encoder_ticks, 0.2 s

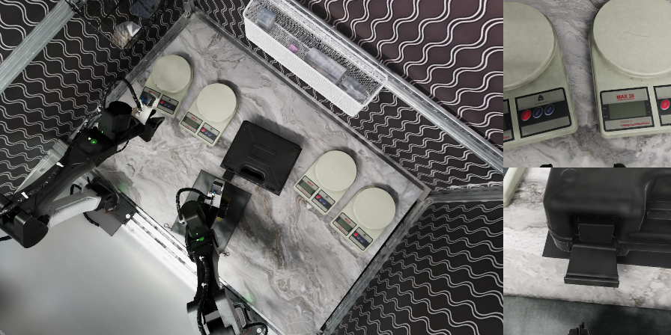R joints 61 104 46 13 33 29, 284 19 47, 76 27 -59, 32 -95 -1, 0. L joints 4 67 45 -23 3 3, 336 321 152, 70 1 -71, 1 -100 0, 35. Camera 309 -103 1096, 10 8 -99, 64 -77 0
2737,3231,2576,2194,2419,2374,0,2092,2813,2556,1790,2085,2079,35

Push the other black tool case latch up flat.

2735,3232,2573,2188,2416,2374,0,2092,2813,2556,1790,2085,2079,35
